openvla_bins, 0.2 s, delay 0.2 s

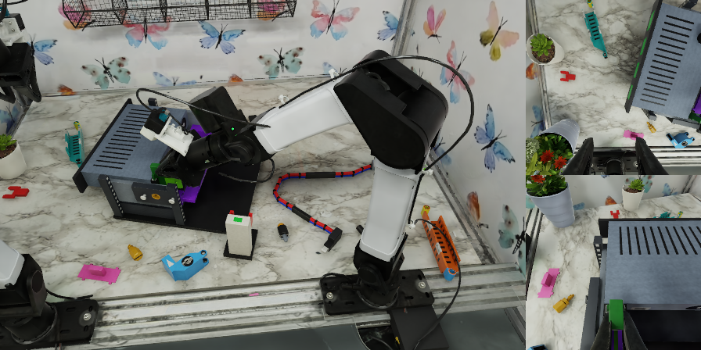R -200 -11 757, -84 26 47, 16 -71 69, 11. L -426 -141 670, -2 47 88, 100 -7 6, 41. Camera 685, -1 -69 -72

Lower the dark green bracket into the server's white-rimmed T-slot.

129 130 130 128 128 128 0 128 128 128 128 128 128 107
